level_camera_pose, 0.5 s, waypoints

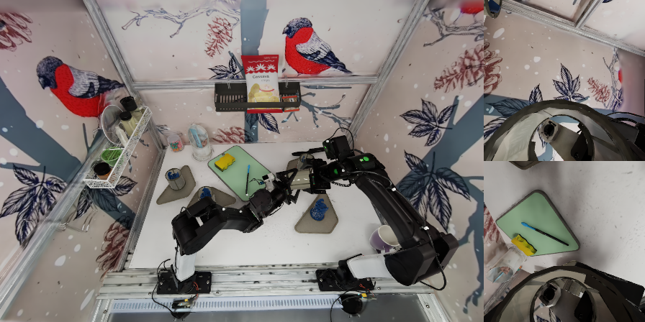R 230 627 435, -42 83 38, 5 43 -90, 76. L 201 633 439, 76 -17 62, -32 -94 13, 88. Camera 880, -2 76 65, 100 2 0
R558657359458583538505543410076 L550658360576483562468406513088

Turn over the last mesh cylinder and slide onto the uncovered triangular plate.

R558656358458582538505544410070 L538661351575483564467407513089
